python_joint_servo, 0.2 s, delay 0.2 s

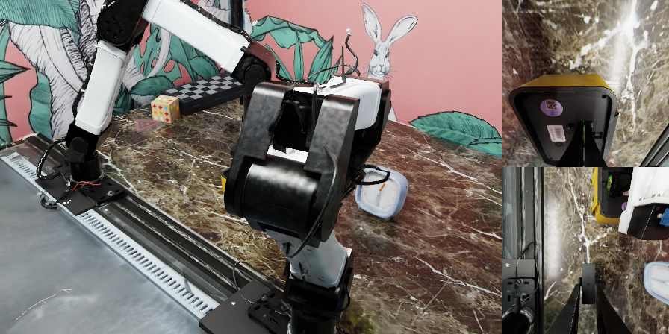R joints 18 55 41 -63 -22 -72, 147 -191 108, 8 41 -91, 100 1 10, 19. L joints -55 115 85 -59 0 32, 210 -10 45, 0 -2 -100, -100 -2 0, 2. Camera -406 -567 579, 62 59 -51, 69 -73 0
right.servo_j([0.308, 0.958, 0.712, -1.101, -0.376, -1.264])
right.gripper.move(0.019)
left.servo_j([-0.955, 2.011, 1.481, -1.025, 0.002, 0.560])
left.gripper.move(0.002)

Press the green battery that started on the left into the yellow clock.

right.gripper.move(0.017)
left.servo_j([-0.954, 1.911, 1.450, -1.012, 0.001, 0.562])
